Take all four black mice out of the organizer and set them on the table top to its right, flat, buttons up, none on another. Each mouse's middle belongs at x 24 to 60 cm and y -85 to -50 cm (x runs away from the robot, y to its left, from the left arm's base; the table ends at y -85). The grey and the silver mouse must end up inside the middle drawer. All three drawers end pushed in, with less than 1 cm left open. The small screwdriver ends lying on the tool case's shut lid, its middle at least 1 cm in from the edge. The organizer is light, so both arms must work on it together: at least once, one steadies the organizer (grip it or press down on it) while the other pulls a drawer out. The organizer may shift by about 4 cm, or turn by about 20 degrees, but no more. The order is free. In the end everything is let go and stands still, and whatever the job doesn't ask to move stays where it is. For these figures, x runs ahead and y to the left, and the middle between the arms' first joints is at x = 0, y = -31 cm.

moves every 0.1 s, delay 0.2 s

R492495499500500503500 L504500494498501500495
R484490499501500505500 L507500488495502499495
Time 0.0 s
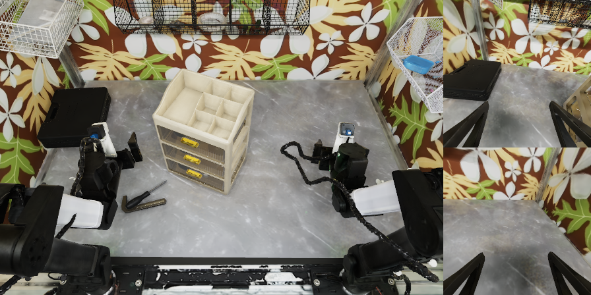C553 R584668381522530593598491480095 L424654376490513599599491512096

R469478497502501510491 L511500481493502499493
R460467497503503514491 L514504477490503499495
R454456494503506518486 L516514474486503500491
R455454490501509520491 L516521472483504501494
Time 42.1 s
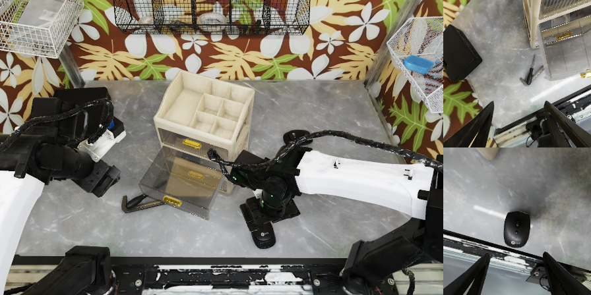C553 R526672320497600502594502534079 L430637339506587548585521451079

R506503498 L450497528525465481500
R505501499 L459494526524473484500
R503499500 L468491524522479488500
R502499501 L482491520516490492500
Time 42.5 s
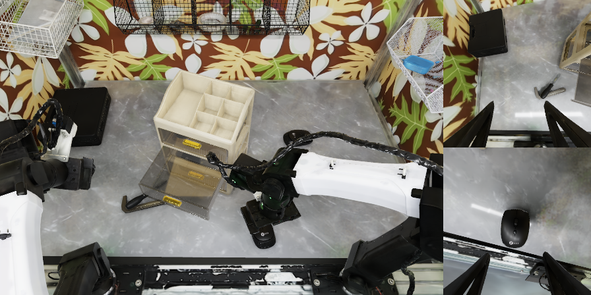C553 R528673319500600500594500533079 L411639342493576564599510499079

L491493516510496496500
L496495512506499498500
L498498510504500499500
L498500508
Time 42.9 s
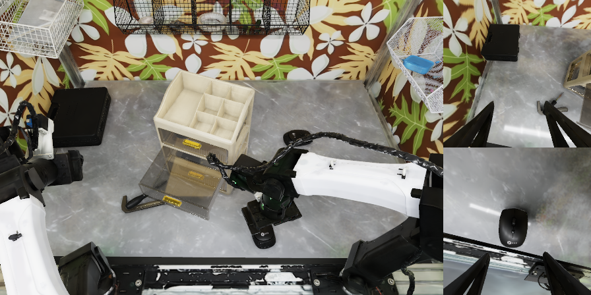C553 R528673319501600500594499533079 L405637345488567573599502514079

L498501507
L498502506
L499502504
L499502502
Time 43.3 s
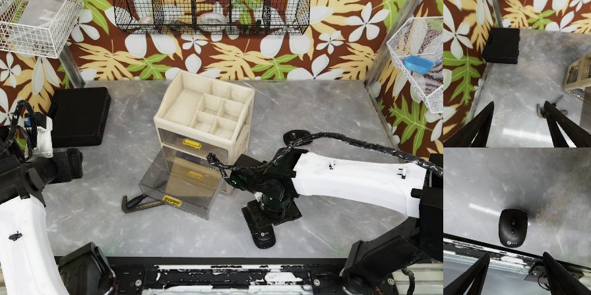C553 R528673319502600500594498533079 L405637347488565575599501514079

hold
hold
hold
hold
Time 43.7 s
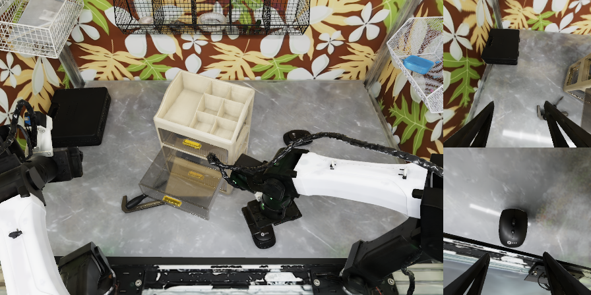C553 R528673319501600500594499533079 L405637348489565575599501514079

R497506500500503500500
R495512500500506500500
R492520500500508500500
R490526501500508501500
R491528502500506501500
R491526503501504502500
R490523504501503502500
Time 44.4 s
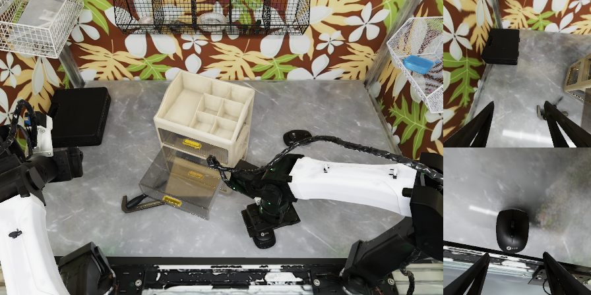C553 R528678318503600500596498528079 L405637348489565575599501514079

R491522504
R492516503
R493510503
R493505503
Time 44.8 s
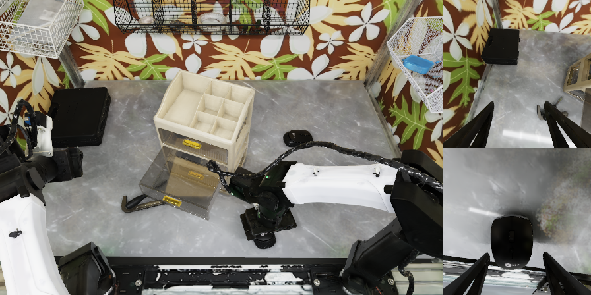C553 R528685318503600500597498525079 L405637348489565575599501514079

R494504502
R496504501
R496504501
R497503501
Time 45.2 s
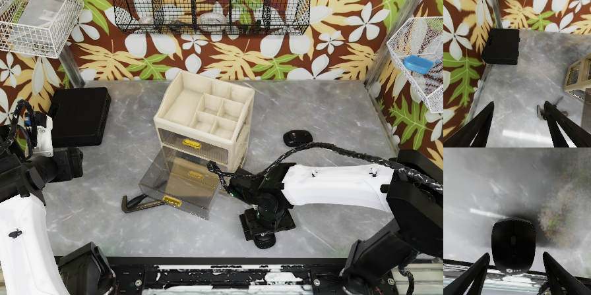C553 R527686319501600501597499525079 L405637348489565575599501514079

R497502501
R498500500
R498500500
hold
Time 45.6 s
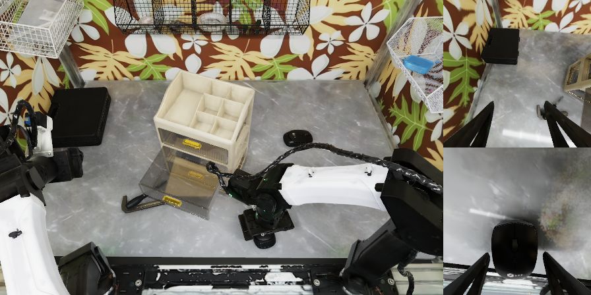C553 R527687319502600500597498525079 L405637347489565575599501514079

hold
R499499500500500500460
R499499500500500500460
R499499500500500500460
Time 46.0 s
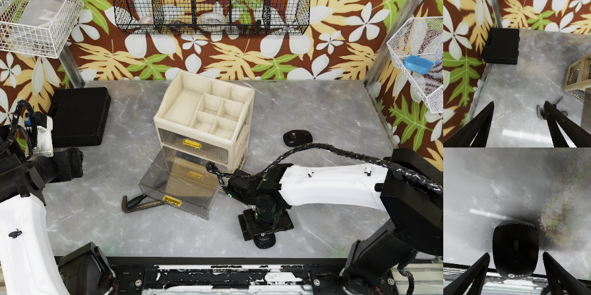C553 R526687319501600501597498525070 L405637347489565575599501514079

R500499500500500500460
R500499500500499500460
R500499500500499500460
R500490500 L508499502500502500500
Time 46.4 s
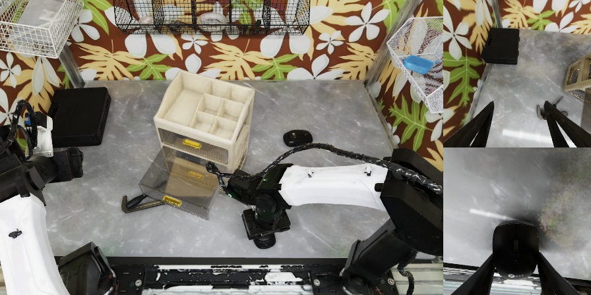C553 R526687319501600501597498525059 L405637347489565575599501514079

R500481500 L517499503499505500500
R507473510500509500490 L532498504499509501500
R516467519500519501490 L541497504500510502500
R530472532500534501490 L547495503501510502494
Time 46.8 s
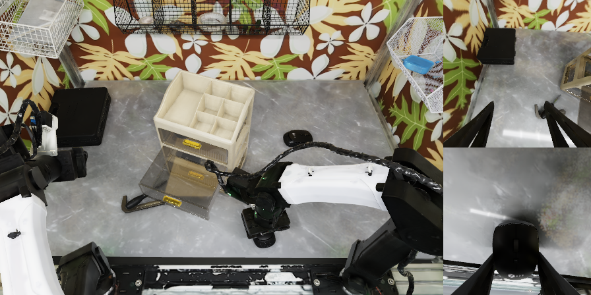C553 R526685319502600500597498525059 L409637349493566575600501509079

R538479541500544500490 L546495502502509502494
R541486545500549500490 L543495501502507502493
R539488548500551500490 L541495502503506503500
R537489553501551501490 L541492502506505502500
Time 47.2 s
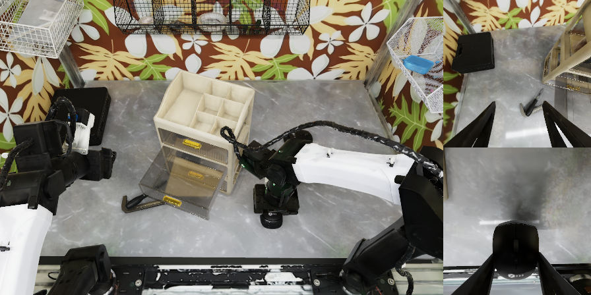C553 R533678331501600501600499490059 L428637350508566575599502487074

R536491557501552501490 L542490504508504501500
R536493559501551501490 L544489504510502499500
R536493559501551502490 L547488505511501498500
R537493559502549502490 L551488504512500495500
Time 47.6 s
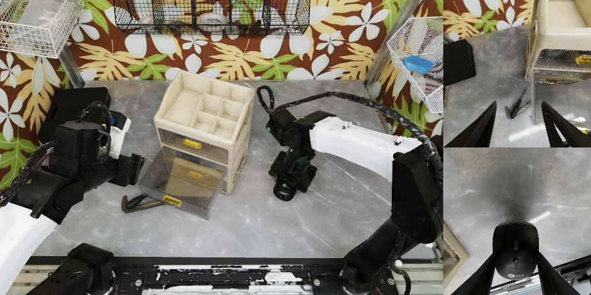C553 R545675350501600502580501440059 L446637348520565573595505470071

R539493558502548503490 L554486504513498492500
R534501548501541503490 L552485506513495490500
R530509539500535503490 L549483509513493488500
R517520519498522502490 L533484519511491489500
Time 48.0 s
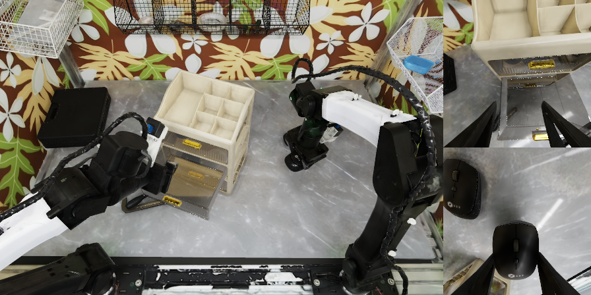C553 R557673372501600505541505409059 L467637346530561574590506458071

R507526509497513501490 L520485527510491490500
R501525503497506501490 L510486530508492491500
R500523501497503500490 L507486528507494492500
R501520499497502500490 L504488520506496494500
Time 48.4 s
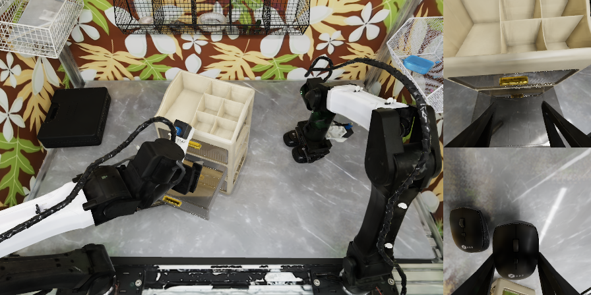C553 R563679379502600503518502402059 L479638349531555577591505460071

R501517497497501500490 L504489511505498496500
R501515496 L503488506504499497500
R501514496497501500490 L501490504503499497500
R502511496 L501491504503499498500
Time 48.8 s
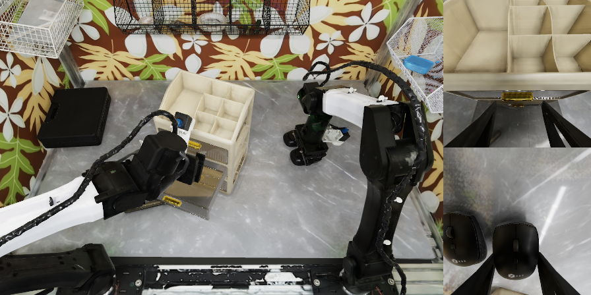C553 R562684380502600501517500401059 L480638354530552580593502463071

R502509495 L500491504503499498500
R501504496498501500520 L500492504503499498500
R501501496499501500520 L499493503
R502501495498501500518 L499494502
